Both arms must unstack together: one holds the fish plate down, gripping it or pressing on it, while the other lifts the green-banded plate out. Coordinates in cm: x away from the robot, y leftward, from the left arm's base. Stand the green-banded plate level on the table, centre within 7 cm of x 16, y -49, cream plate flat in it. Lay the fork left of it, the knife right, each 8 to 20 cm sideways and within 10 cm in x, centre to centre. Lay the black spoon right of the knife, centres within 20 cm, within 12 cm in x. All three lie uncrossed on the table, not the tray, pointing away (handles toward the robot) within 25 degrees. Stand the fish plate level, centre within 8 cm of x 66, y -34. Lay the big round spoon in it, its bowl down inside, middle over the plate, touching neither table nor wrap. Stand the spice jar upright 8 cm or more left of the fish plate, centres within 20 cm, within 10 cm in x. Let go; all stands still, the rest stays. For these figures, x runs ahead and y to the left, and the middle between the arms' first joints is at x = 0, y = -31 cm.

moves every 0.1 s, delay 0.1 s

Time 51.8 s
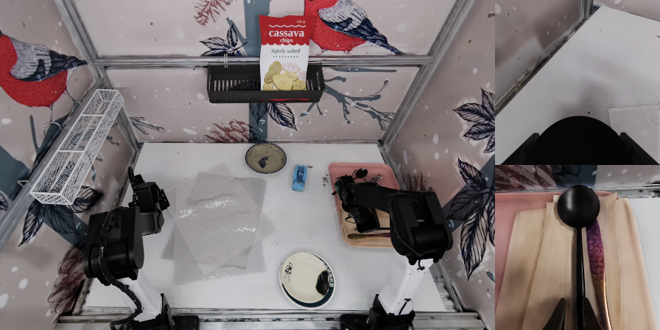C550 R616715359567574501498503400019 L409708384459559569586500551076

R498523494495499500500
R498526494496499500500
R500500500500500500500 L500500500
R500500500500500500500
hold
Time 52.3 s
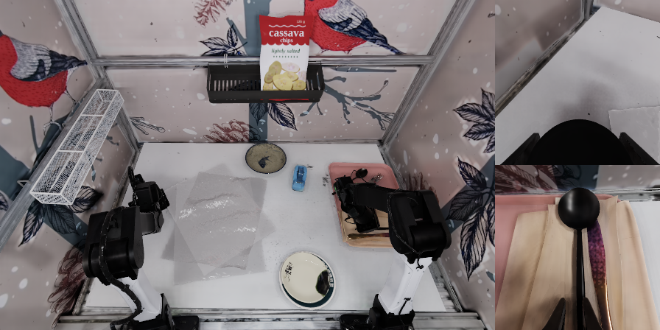C550 R616715359569573501499503400019 L409709384459560569586501551076

R499502500
R499501500
R499500500
R499500500500500501482 L500500500500500500460
R499501499500500501482 L500500500500500500460
R499501500500500501494 L500500500500500500460
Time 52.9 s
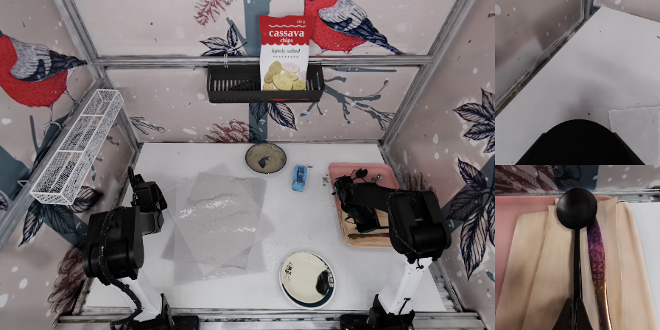C550 R616715359569572501499502400000 L409709384459560569586501551041

L500500500500500500460
L500500500500500500460
L500500500500500500460
R499497500 L500496500
R499492500 L500492500
R499483500 L500484500
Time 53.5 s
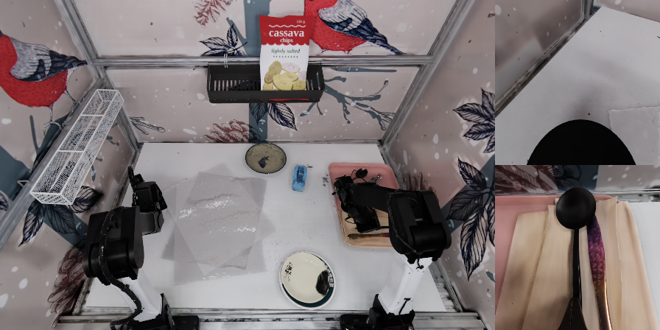C550 R616714360568573501499503400000 L409709384459560569586501551041

R499474499 L500476500
R500468498 L500469499
R501466496 L499462501
R501477494497500500500 L498465503504500501490
R501489492496500499500 L498472504505499501490
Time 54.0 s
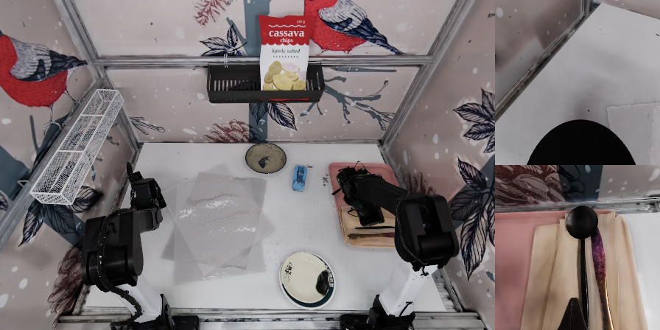C550 R616703362568573504499507400000 L409704383460563567586501551041

R500498492495500499500 L498481502504499501490
R500501494496500499500 L499484502504499501490
R500501496497500500500 L498482503505499501490
R500501497 L498481504505499502490
R500501498 L498482504505499502490
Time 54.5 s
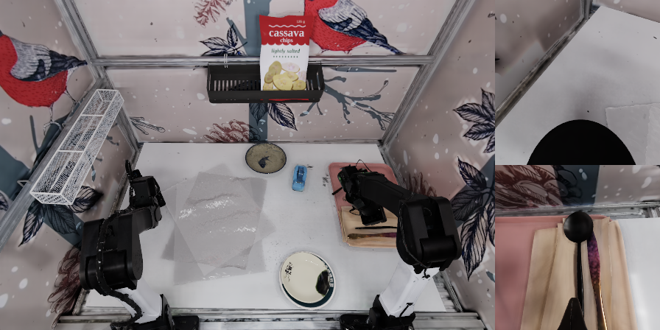C550 R616702360568573502499504400000 L409703383460563566586502550041

L498485504505499501490
L498491503503499501490
L499496502
L499498501
L499498501
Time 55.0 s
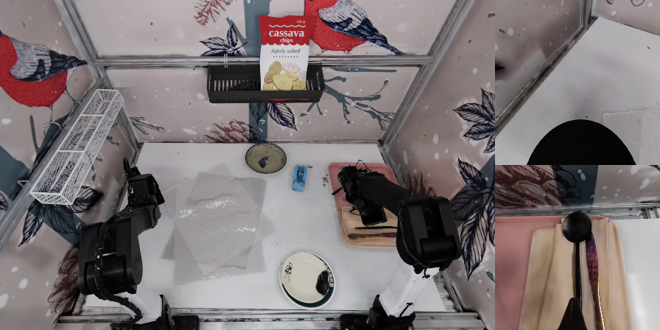C550 R616702360568573501499503400000 L409699383459561568586501551041

L499499501
hold
hold
hold
hold
hold
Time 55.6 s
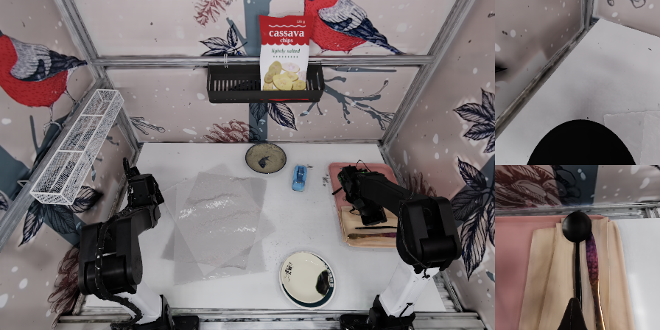C550 R616702360568573501499503400000 L408699384458560568586501551041

hold
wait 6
R502506499499499500514
R504511499498499500512
R505514498498498500509
R504513497498498500500
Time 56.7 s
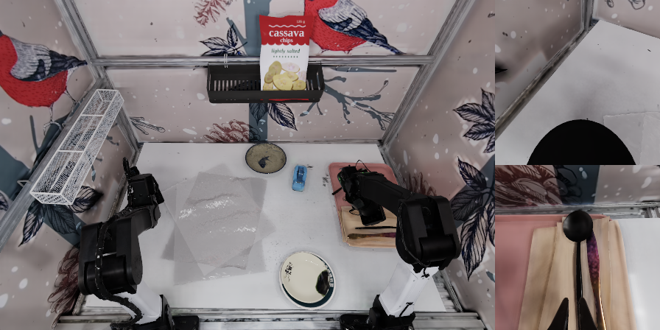C550 R616703360568573502500502400012 L408699384458560569586501551041

R504512495498498501512
R504512497498499501512
R505513496498499501507
R505514496497499501500
R505514495497498501500
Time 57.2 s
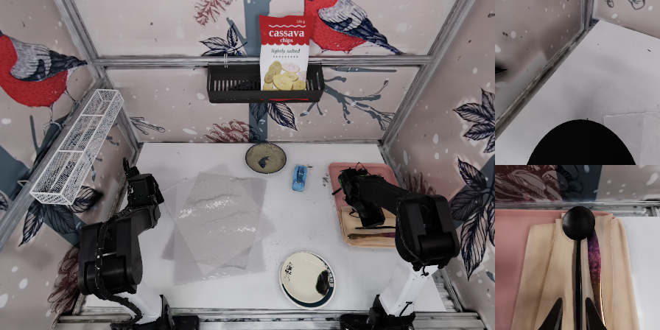C550 R617707360567574501501500400024 L408699384458560569586501551041

R504511496
R503508496
R502506497
R502505496
R502504497
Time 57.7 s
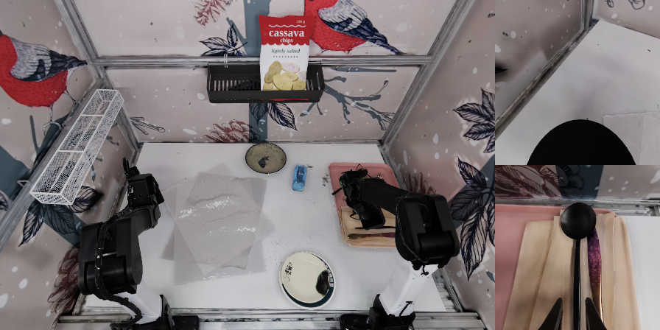C550 R618709359567574501503499400024 L408699384458560569586501551041

R501502498
hold
hold
hold
hold
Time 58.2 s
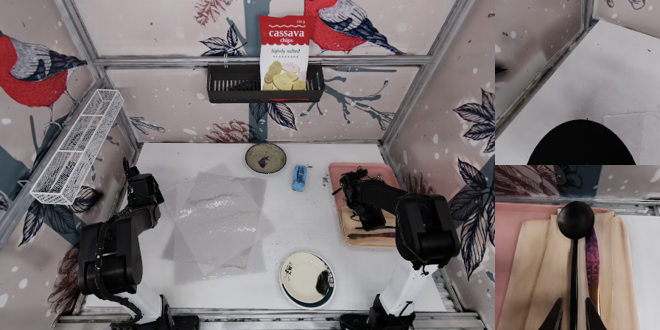C550 R618710359567574501503498400024 L408699384458560569586501551041

hold
R500502500
R501505500
R501506500
R501508500500501500500
R501510501
R501509501
R501509501
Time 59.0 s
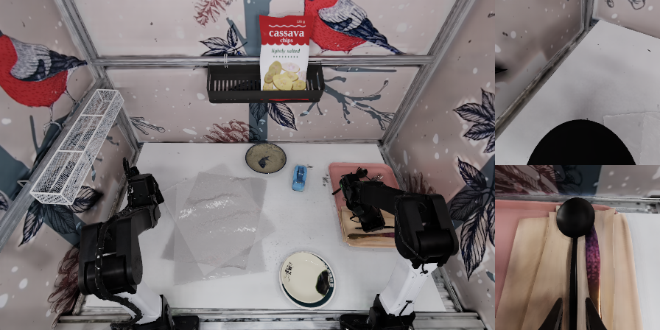C550 R618712358567574500503498400024 L408699384458560569586501551041

R501509501
R501508501
R501509500
R500509501
R500508501
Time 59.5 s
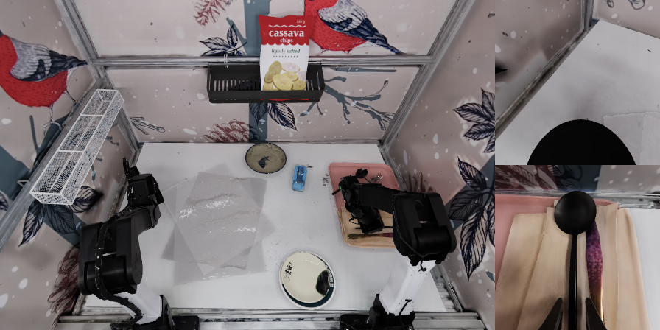C550 R618715358567574500502498400024 L408699384458560569586501551041

R500509501
R500509501
R500509500
R500509501
R500510501
